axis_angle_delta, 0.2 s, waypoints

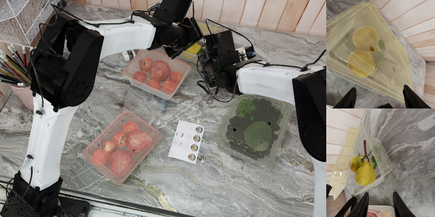R 487 -21 73, 74 20 -64, -51 -47 -73, 38. L 531 43 108, 64 -36 -68, 29 -71 64, 68. Camera -111 6 720, 53 10 -84, 19 -98 1

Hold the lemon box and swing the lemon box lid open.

right position: 1.4 0.3 -0.7; rotation: 0.64 -0.68 0.37 0.6; gripper: 3.8
left position: 1.7 -0.9 0.0; rotation: -0.54 -0.81 -0.24 1.9; gripper: 6.7
